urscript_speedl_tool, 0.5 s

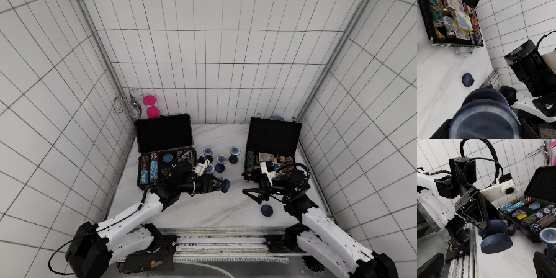R 151 630 298, -99 1 15, 15 34 93, 92. L 46 670 309, 92 35 19, 39 -87 -29, 61. Camera 892, 0 77 64, 100 0 0

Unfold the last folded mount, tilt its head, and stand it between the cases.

speedl(in_tool([0.000, 0.000, 0.000, 0.00, 0.00, 0.00]), a=5) # right
rq_move(0) # right
speedl(in_tool([0.010, 0.023, 0.016, -0.24, 0.06, -0.06]), a=5) # left
rq_move(201) # left
